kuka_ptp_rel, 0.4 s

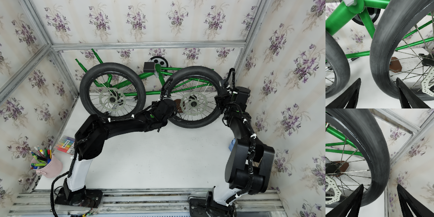R joints -13 91 65 4 -12 -29, 483 -371 265, 94 1 -34, 15 -91 38, 72. L joints -51 122 95 -3 -46 -21, 455 -55 204, 94 1 -34, 0 -100 -3, 73. Camera -156 -99 840, 67 5 -74, 8 -100 0

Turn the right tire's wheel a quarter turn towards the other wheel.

R: PTP_REL {A1 0.52, A2 5.60, A3 3.47, A4 1.76, A5 0.68, A6 0.26}
R: GRIP(73.1)
L: PTP_REL {A1 2.15, A2 4.04, A3 4.09, A4 1.01, A5 1.91, A6 1.46}
L: GRIP(74.3)
